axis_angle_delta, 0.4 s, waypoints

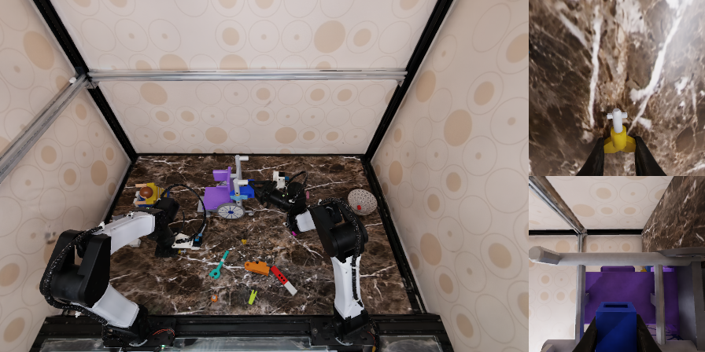R 449 -20 151, 50 86 0, 0 0 -100, 30. L 251 262 17, 0 -1 -100, -100 -4 0, 27. Camera -109 -58 888, 64 -1 -77, 0 -100 1

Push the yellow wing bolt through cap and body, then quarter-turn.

right position: 0.0 0.0 0.0; rotation: -0.21 0.97 0.12 0.1; gripper: 2.4
left position: 0.3 -4.1 4.2; rotation: -0.08 0.10 0.99 3.8; gripper: 2.1
